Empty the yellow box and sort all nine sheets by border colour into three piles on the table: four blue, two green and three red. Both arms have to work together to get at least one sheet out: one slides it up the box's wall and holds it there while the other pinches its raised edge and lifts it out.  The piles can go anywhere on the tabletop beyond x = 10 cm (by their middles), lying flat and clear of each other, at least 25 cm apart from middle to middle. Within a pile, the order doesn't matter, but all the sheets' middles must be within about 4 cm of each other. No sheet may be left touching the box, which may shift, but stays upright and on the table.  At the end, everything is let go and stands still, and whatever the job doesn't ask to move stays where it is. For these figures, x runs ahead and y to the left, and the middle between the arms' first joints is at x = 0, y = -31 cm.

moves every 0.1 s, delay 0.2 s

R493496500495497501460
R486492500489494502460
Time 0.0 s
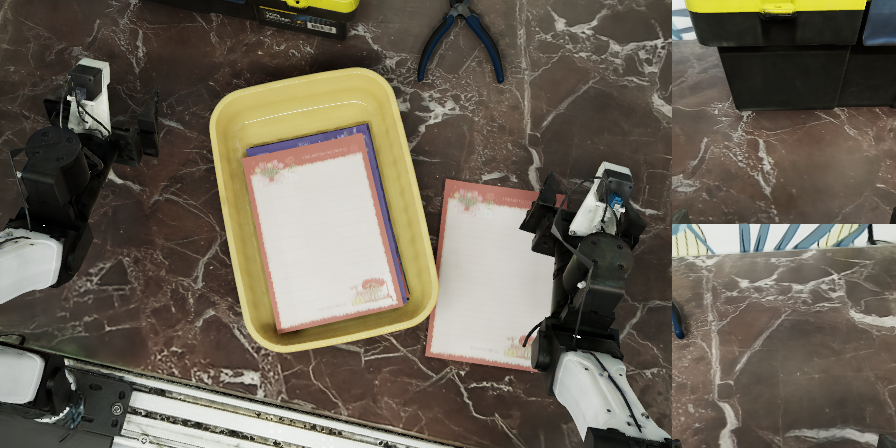C578 R576748314522542588597503475087 L429747347520535592598500479087

R474484501481490504478
R463476504476485506500
R453485499468482507500
R449500490461481508500
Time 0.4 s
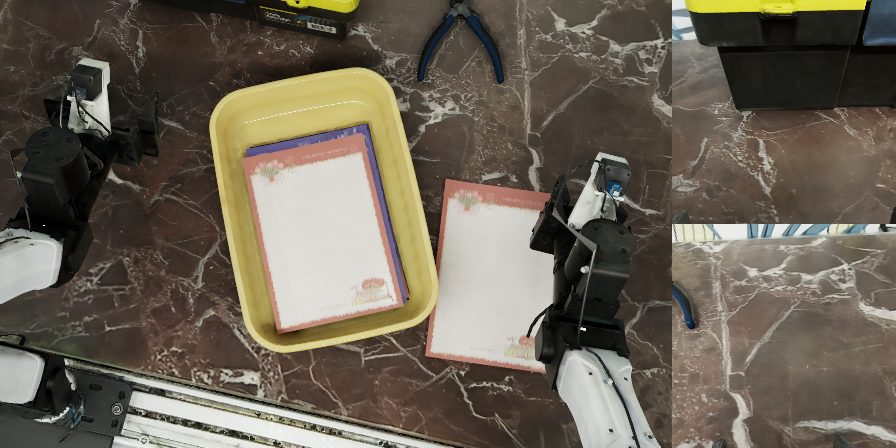C578 R573744316517550585598503479047 L429747347520535592598500479087

R444516482456480508500
R442524478454480508500
R439528476454480508500
R438525475456480507500
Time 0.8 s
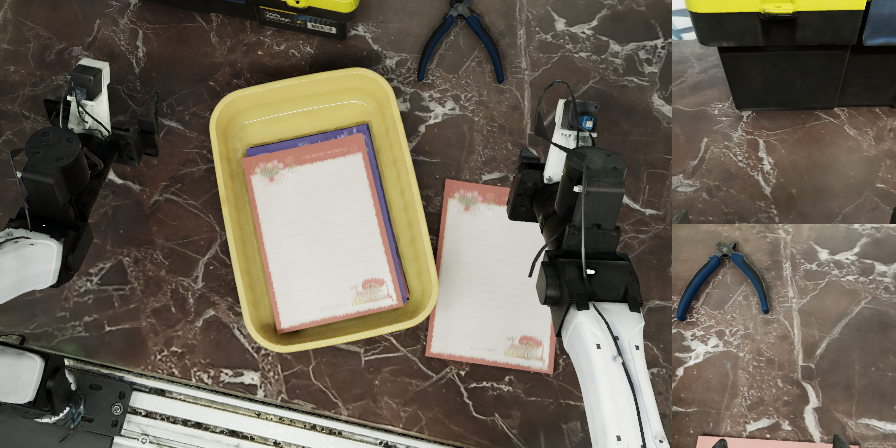C578 R558736320498572570600507496047 L429747347520535592598500479087

R441520476459481507500
R444517476461482507500
R456513476467485506500
R464509476472487505500
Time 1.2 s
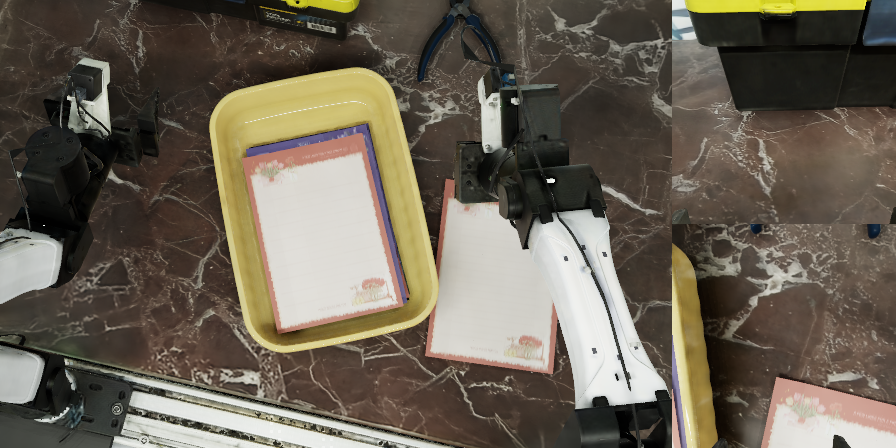C578 R539742319482592536598515511047 L429747347520535592598500479087

R479505476480491504500
R489501480487495503500
R495500484492497502500
R496499489494497501500
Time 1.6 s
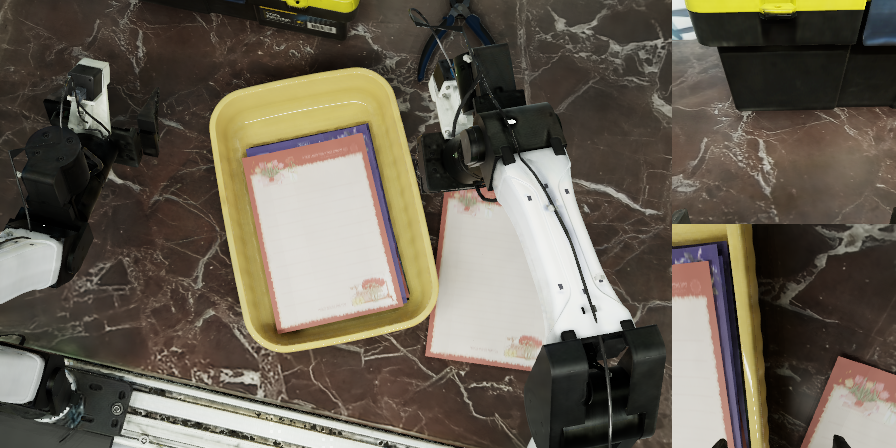C578 R529744317476596513596522517047 L429747347520535592598500479087

R496499492496497501500
R496498493496497501500
R496499495497498501500
R497500497
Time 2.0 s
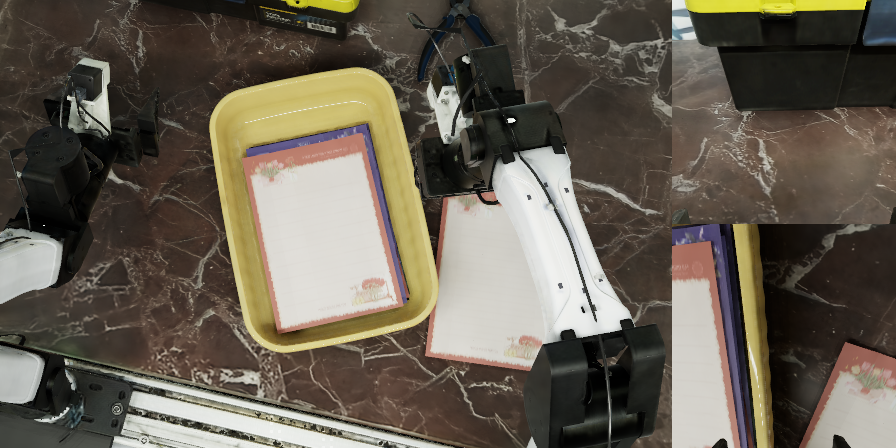C578 R529744315475596509596523518047 L429747347520535592598500479087

R498502498
R499502499
hold
hold
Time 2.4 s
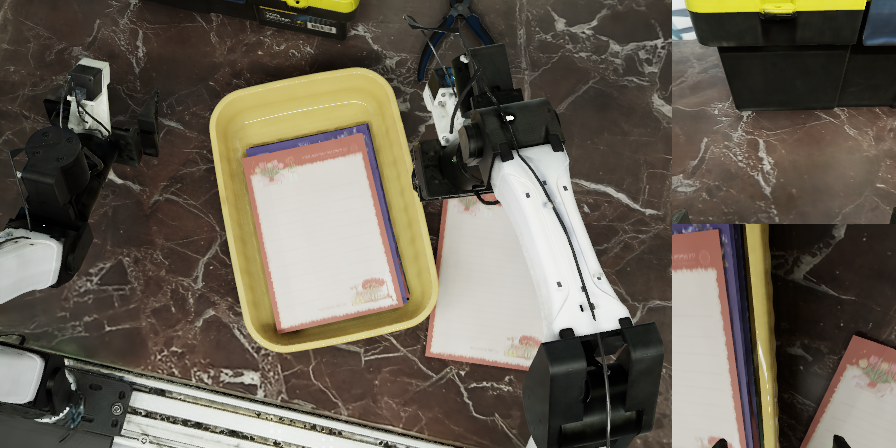C578 R528744314474596506595524518047 L429747347520535592598500479087

hold
R495505499
R491510498
R487522496
R487533495
R491536496
R494533501501503500500
